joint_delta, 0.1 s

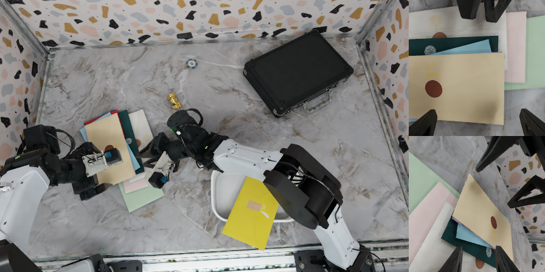R joints 48 131 85 11 -40 -84, 299 195 67, -7 89 -44, 47 42 78, 34. L joints 15 84 50 -46 26 86, 271 303 73, 24 -38 -89, -94 -31 -12, 86. Camera 51 38 828, 38 -2 -93, -5 -100 0

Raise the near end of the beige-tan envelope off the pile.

R493552552507474511501 L500500500500500500501
